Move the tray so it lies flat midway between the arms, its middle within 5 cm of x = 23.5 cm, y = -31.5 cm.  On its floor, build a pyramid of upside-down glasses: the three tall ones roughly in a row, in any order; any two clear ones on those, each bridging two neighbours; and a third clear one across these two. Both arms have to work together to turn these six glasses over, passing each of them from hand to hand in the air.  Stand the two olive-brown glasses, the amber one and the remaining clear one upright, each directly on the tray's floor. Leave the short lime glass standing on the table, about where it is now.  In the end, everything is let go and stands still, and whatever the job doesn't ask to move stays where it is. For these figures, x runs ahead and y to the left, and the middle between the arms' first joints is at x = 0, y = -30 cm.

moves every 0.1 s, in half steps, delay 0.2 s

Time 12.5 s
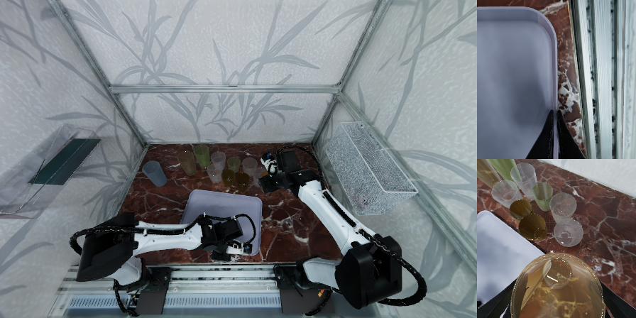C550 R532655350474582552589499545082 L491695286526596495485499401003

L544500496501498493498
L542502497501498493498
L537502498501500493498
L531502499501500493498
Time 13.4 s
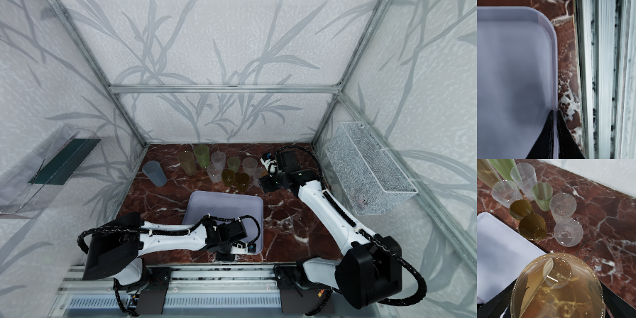C550 R532655350474582552589499545082 L494695286526597496488499401003

L520502497501502493498
L515502497499504494498
L514502498499504494498
L512502497499504494498
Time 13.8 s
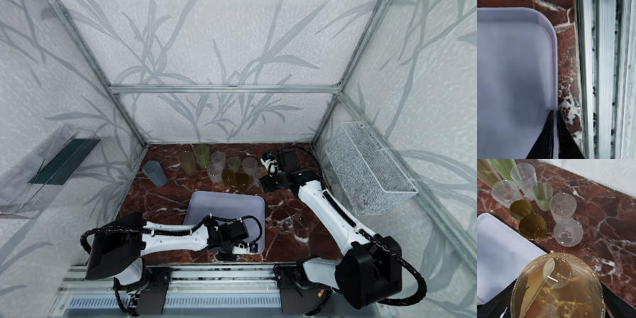C550 R532655350474582552589499545082 L496695286527596497489500401003

L511502499
L510502497
L507502498
L505502496
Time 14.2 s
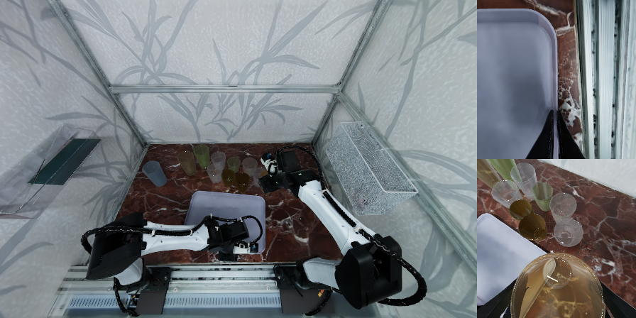C550 R532655350474582552589499545082 L496695286528596497489500401003

L505502496
L504502498
L502502497
hold
hold
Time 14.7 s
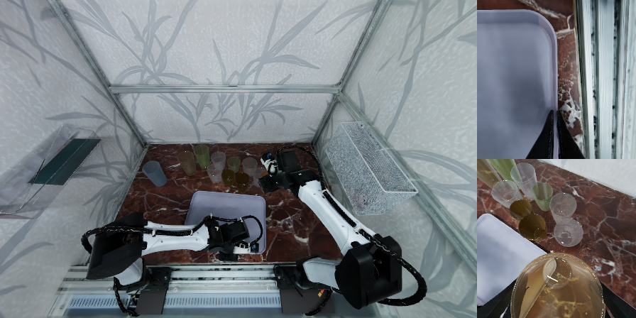C550 R532655350474582552589499545082 L497695286528596497489500401003

hold
hold
L497502498
L497502498
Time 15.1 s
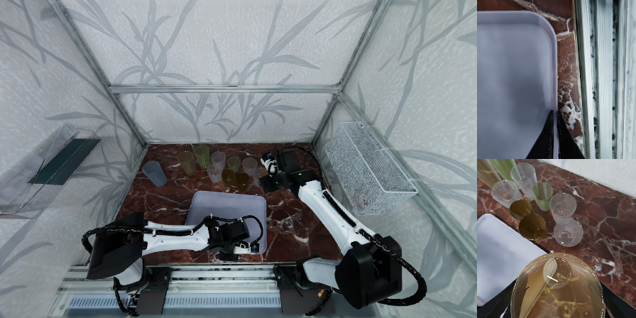C550 R532655350474582552589499545082 L498695286529595496488500401003

L497502498499500502540
L497502498499500502540
L493500499500500503540
L488494503502498504540
L489492504503498502540
L489492504503498502526
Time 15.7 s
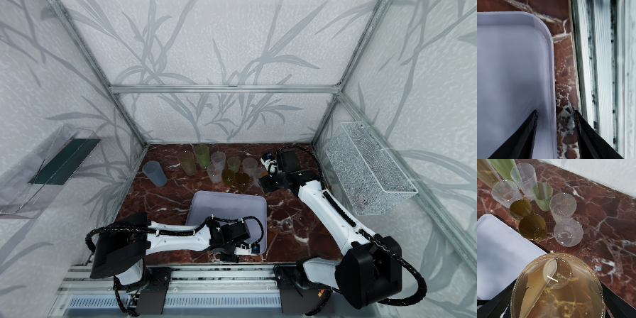C550 R532655350474582552589499545082 L499697286530595495486499401069

L489492504503498502510
L494490505
L495490504
L498492503
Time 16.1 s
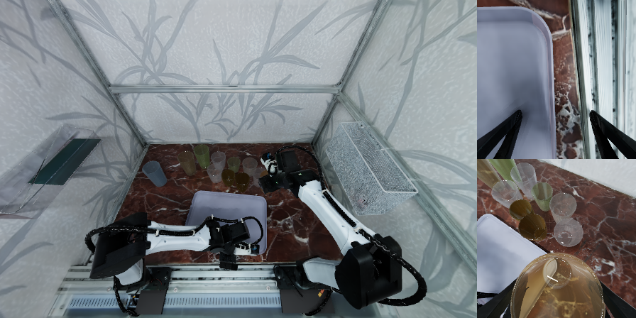C550 R532655350474582552589499545082 L498697286529596495486499401094

L500494503
hold
hold
L496476505498498499500
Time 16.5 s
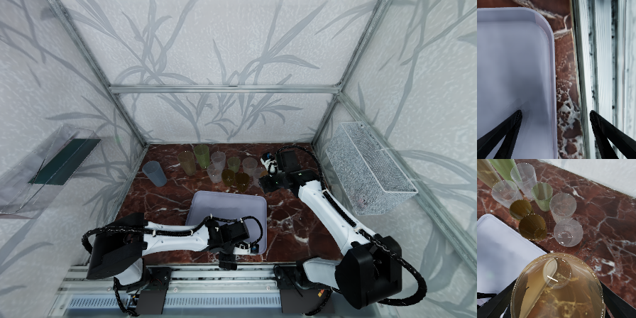C550 R532655350474582552589499545082 L497696286529596496487500401094

L494450511
L480440533501488496500
L471440554502478494500
L462448569503472492500
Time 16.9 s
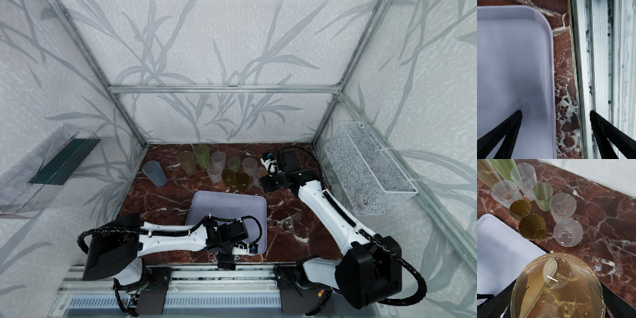C550 R532655350474582552589499545082 L495691286528596497488500401094

L466468554501476496500
L458482551501476498500
L454486553501476498500
L447484565500472497500
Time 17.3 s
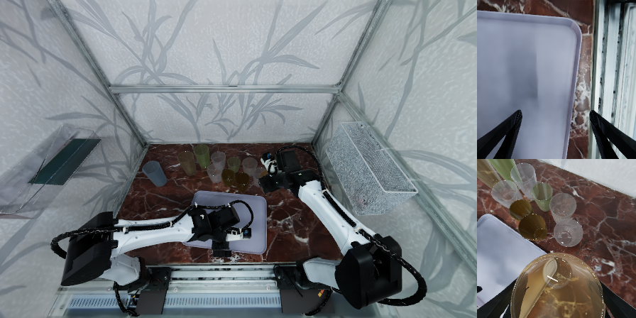C550 R532655350474582552589499545082 L490683296533594503501503400094

L459482557501476496500
L462482556502476494500
L459486557501476496500
L451484563502472494500
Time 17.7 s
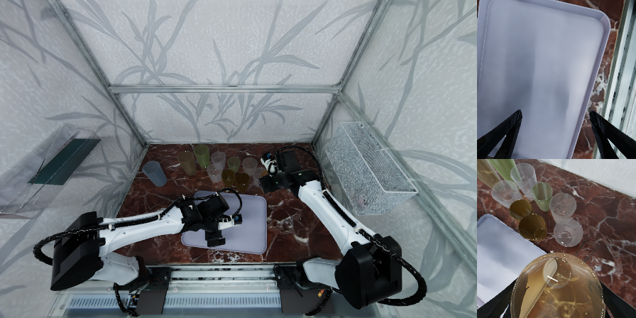C550 R532655350474582552589499545082 L483681305534594508514504401094

L463486555501476496500
L462484552502478494500
L462484556502476494500
L453480567503472492500
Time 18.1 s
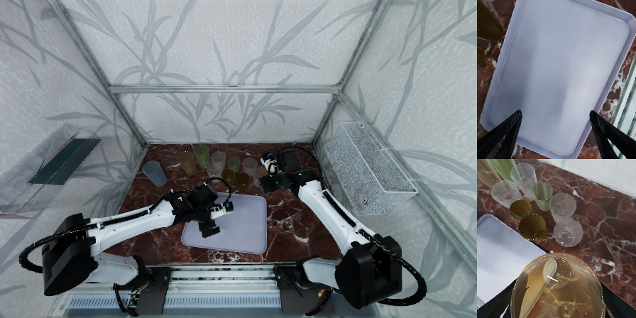C550 R532655350474582552589499545082 L475678315534593515528505404094

L464482556502478494500
L466480554501480493500
L466476560502478491500
L461468573504474488500
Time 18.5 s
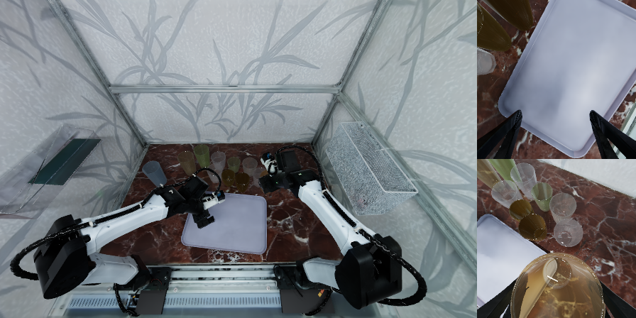C550 R532655350474582552589499545082 L468676324533592521541506409094

L474466566506480489500
R486504495500498500490 L477462566507480488500
R475506490500496500490 L476462567507480488500
R463510486500494500490 L467462576505476486500
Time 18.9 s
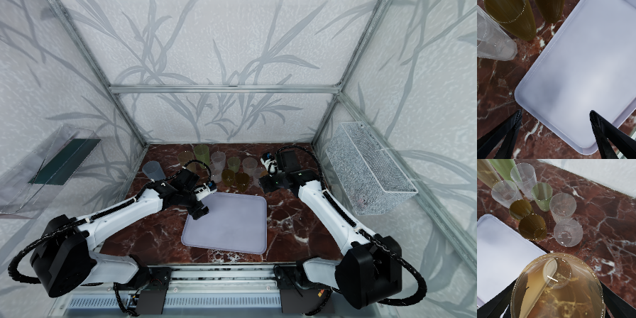C550 R532655350474581552589499545082 L459674332531591526553506416094

R465508486 L474468566504478488500
R454510485499494502490 L476470567504478488500
R442514480499492502490 L472474569503478490500
R426518475500488503490 L464474579501474488500
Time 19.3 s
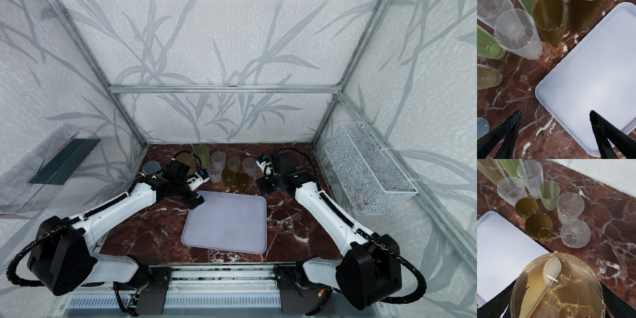C550 R527657348473582551588498548082 L453669342531589534564507423094

R439518478499492502490 L472478569502478491500
R442518483499494502490 L473478568503478490500
R436516488500494503490 L471478571503478490500
R425520485500492503490 L460476581503474490500
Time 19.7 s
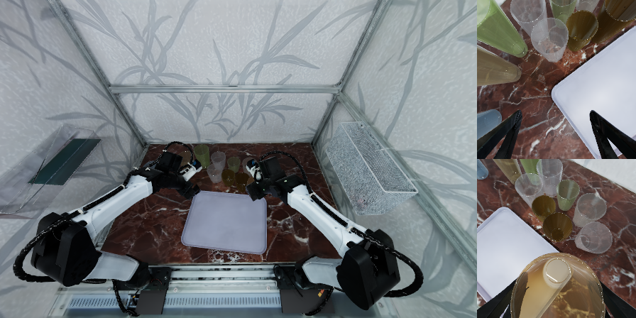C550 R517659344469582548583499555082 L446665351529587539573506432094

R439516488500494503490 L468478571503476490500
R441516492500494503490 L469478570503476490500
R437516497502494501490 L467478573503476490500
R424518497502492501490 L458476587503472490500
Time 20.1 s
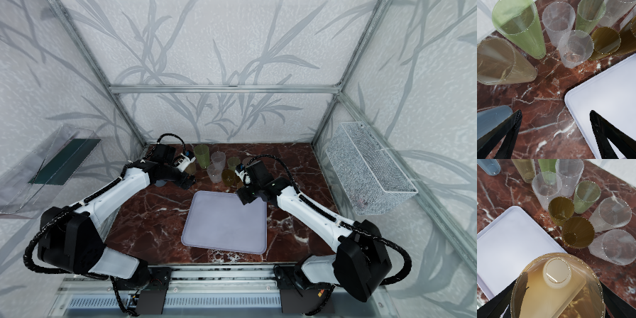C550 R505663341465582546579499561082 L439661361526586545582505443094

R433510499500492503490 L465480574505476491500
R430498509504494505490 L467486573505476491500
R424490520507494508490 L466490577505474491500
R417490522508492509490 L460490588505472491500
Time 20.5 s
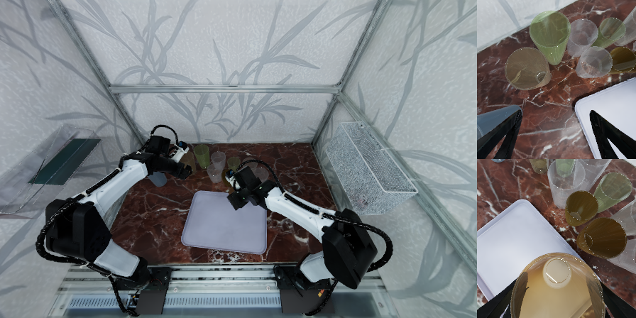C550 R497669339465584541575499566082 L433658370523584549588503453094

R425492515507492508490 L462492579503474492500
R439496514505494506490 L477496556504482495500
R449498514505494506490 L490502535504488495500
R455498513505496506490 L496506528502492497500
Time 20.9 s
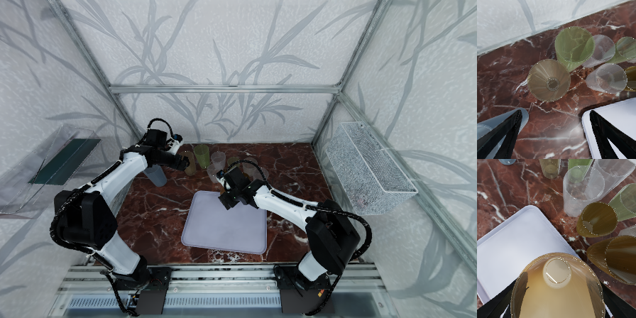C550 R487672340463584540572499569082 L428656379520583552593500465094

R459498511505496506490 L496508528502494497500
R461492511505496506490 L498508529504494498500
R463488512505496506490 L498508529504496498500
R464486510505496506490 L498506529504496498500
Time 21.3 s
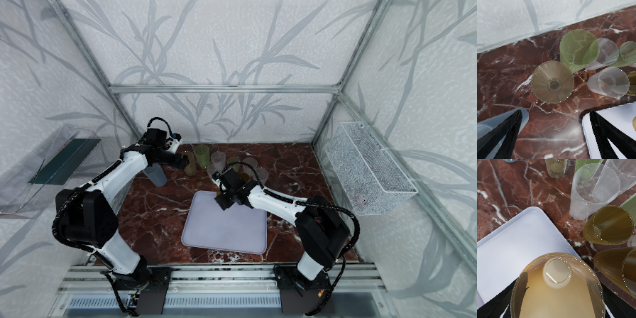C550 R482676341462584539570499571082 L427657380519583552595499468094

R465488509505496506490 L500508530504496498500
R465490506504496505490 L500508530504496498500
R468490506504496505490 L500506530506496499500
R472486506504496505490 L500504530507496498500
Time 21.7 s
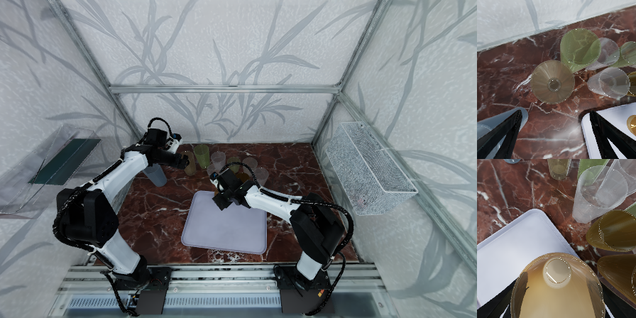C550 R480677342461583539570499572082 L427657380519583552595498468094

R478482506504498505490 L500502530507498498500
R481480505504498505490 L500502530507498498500
R481480505504498505490 L501502528507498498500
R481482505504498505490 L500500526506498499500
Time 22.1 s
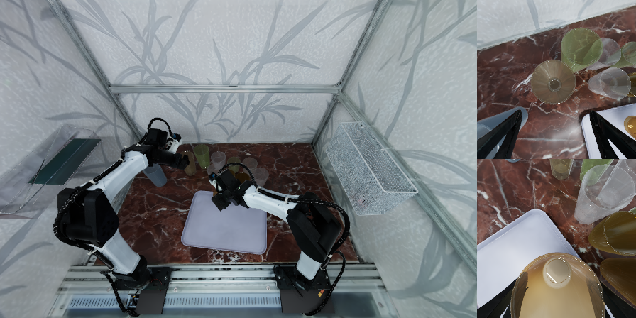C550 R479678342461583539569499572082 L427658380518584552595498469094

R485484503 L500494520506498499500
R492492501 L499490514
L499490507
L500496503
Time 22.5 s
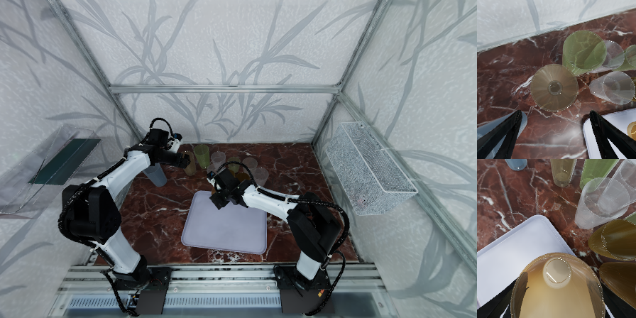C550 R477675343459582540568499573082 L428658383518582554595498470094

hold
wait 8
R489506501 L502516517
R480510503 L507530536
R480520503 L510544543
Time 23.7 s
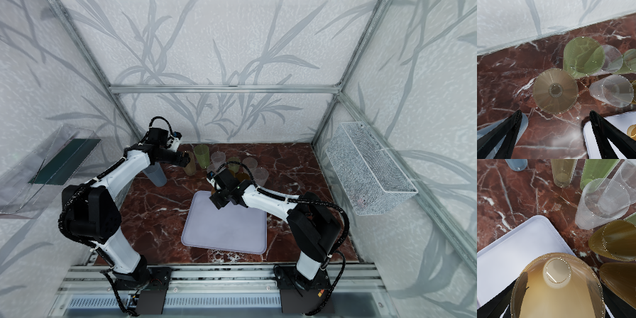C550 R477676343459582540568499573082 L428658384518582555595499470094

R486524502 L512548540
R492522504 L511536531
R495520504 L510522530507500501500
R497518500 L511512529508502499500
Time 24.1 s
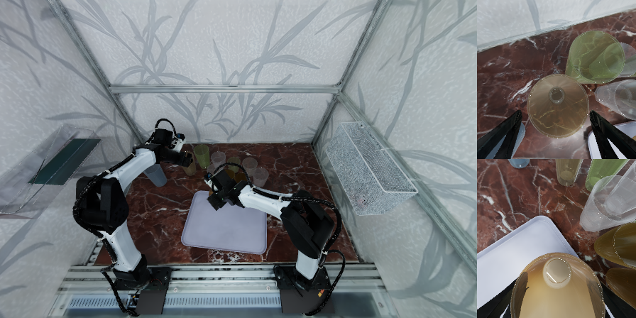C550 R473679343458582539568500574082 L428667390517584551596498471094

R500518500 L510508526508502499500
R502518497 L511508521507502501500
R505520496 L511504516506502499500
R509520495 L511506511
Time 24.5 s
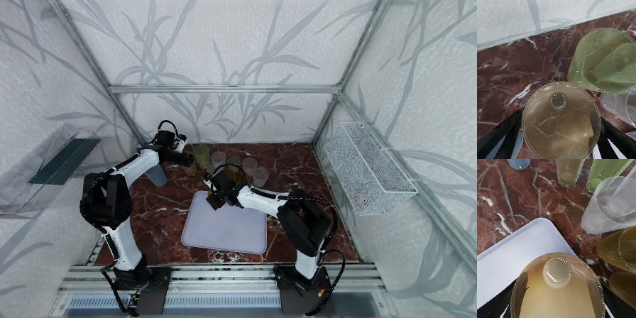C550 R472680344457581539568500574082 L428670393517583553596498471094

R515524491 L508508509
R517526488 L509512507
R518526486 L508512503
R517522488 L507514501
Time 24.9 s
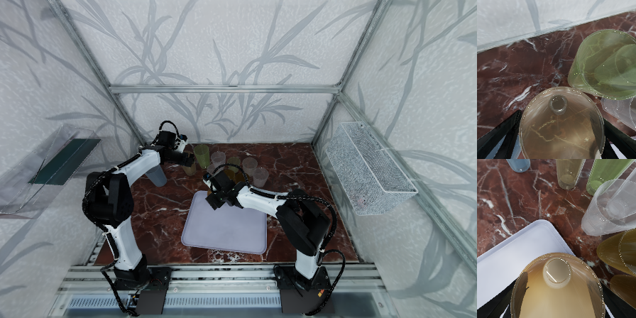C550 R472680344456581540568500574082 L429671394517582554596499471094

R513516493 L507514498
R513516493 L506514495
R513516493 L506516495
R515516491 L508516493
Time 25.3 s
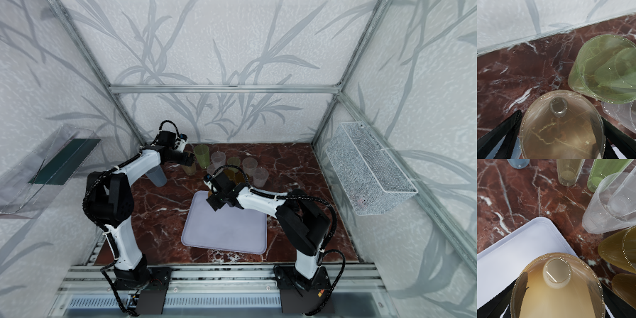C550 R472681344457581540568500574082 L429670395518582555596499471094

R513514493 L505516494
R508504496 L505512494
R506502499 L502506497
R505500496
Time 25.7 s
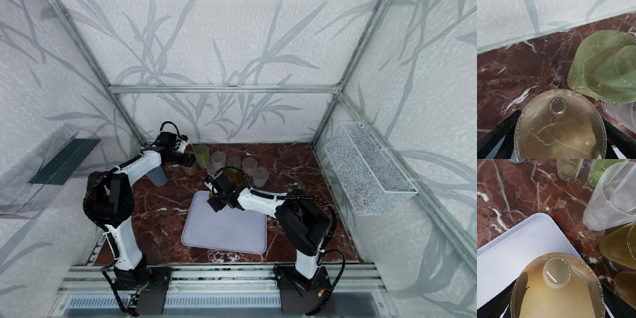C550 R473683343458582539568500573082 L430672394518582555596499470094

R505500496
R505502496
R505500496
R505502496
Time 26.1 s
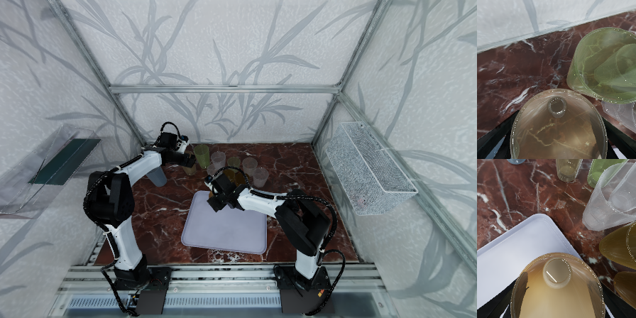C550 R473683343457581540568500573082 L430672394518582555595499470094

R505502496
R505502496
R502502497
R502502497
hold
R502502497501500498514 L500500500500500500474
R502502497501500498514 L500500500500500500474
R501500498500500500511 L500500500500500500487
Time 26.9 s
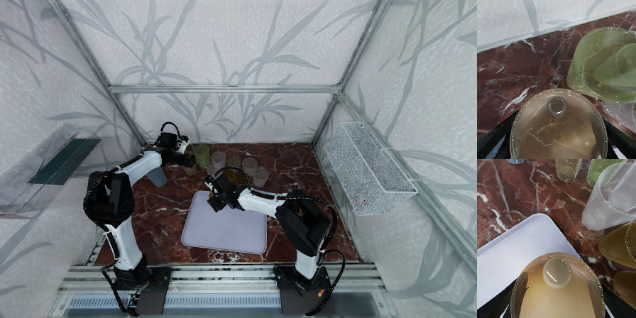C550 R473683343458581540568500573083 L430672394518582555595499470088

R495492504 L498500499500500500488
R491488505 L498500499500500500488
R491488505 L498500499500500500488
R491488505
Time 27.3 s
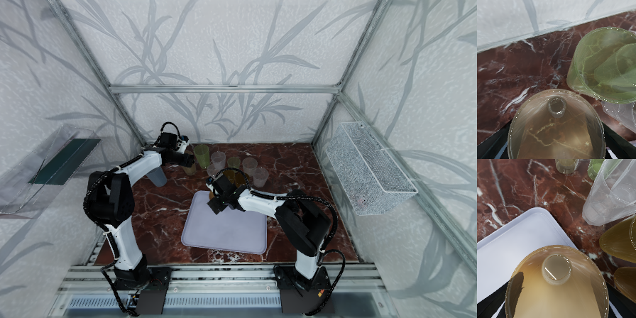C550 R475685342460583539569499573094 L430672394518582555595499470082

R491488505
R491488505
R492490507
R494492505
R495494504
R496494502
R496496502
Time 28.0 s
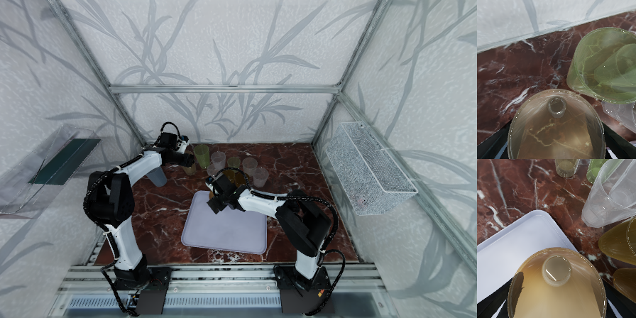C550 R474684342459582540569499573094 L430672394518582555595499470082

R499496502
R499498502
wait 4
R509478492 L498486496
R520458480 L496474492
R544426479 L489438481
R566412480496502499500 L483402469
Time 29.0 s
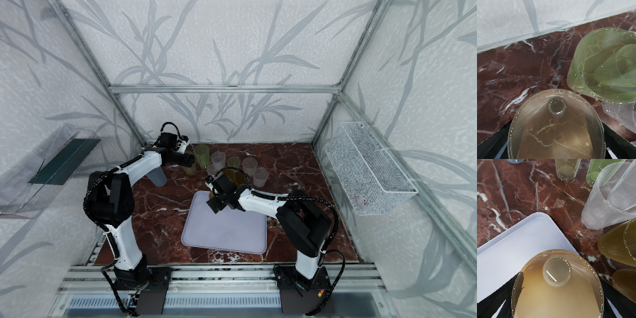C550 R474680342457580542569499573094 L430672394518582555595499470082

R568438484485506509500 L483374464499498492490
R559468492478510516500 L481350475506496479490
R537504491477508513500 L489366491512498479490
R529516485473508519500 L497376490509496469490
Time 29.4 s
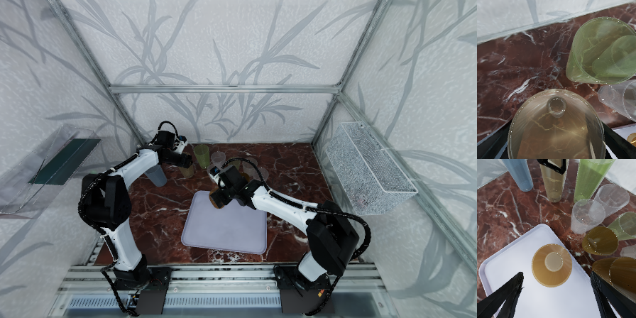C550 R481661343450574545571505570094 L427665389518585550596496472082

R529514485469510527500 L507388485505496458490
R535500491469514534500 L516386479502496448490
R532484502471516541500 L520372477503494444490
R524480501473514545500 L537368475507494442490
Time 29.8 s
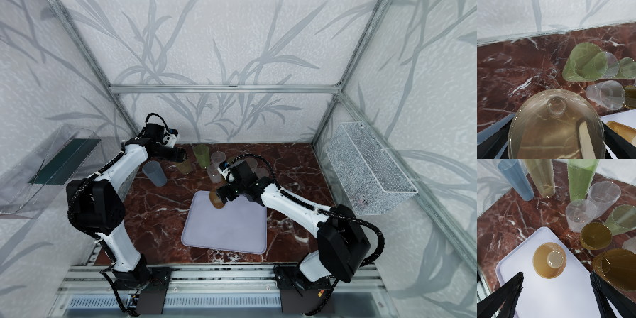C550 R485660343445573541573519565094 L425657387527583549596484476082

R523482500472514546500 L555370472508496441490
R520484500472514546500 L573394471506496439490
R519480502473514548500 L583420471505496438490
R520478503473514548500 L586444473503496437490
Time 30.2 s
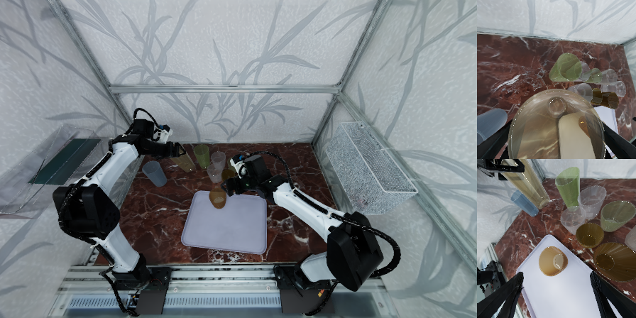C550 R491653346432562540572545553094 L429645382545574550589458483082

R522476504474514550500 L593446481506496436490
R521476506474514550500 L592432485510496437490
R521476506475514549500 L591414490516494437490
R522474507475512549500 L589402490519494436490
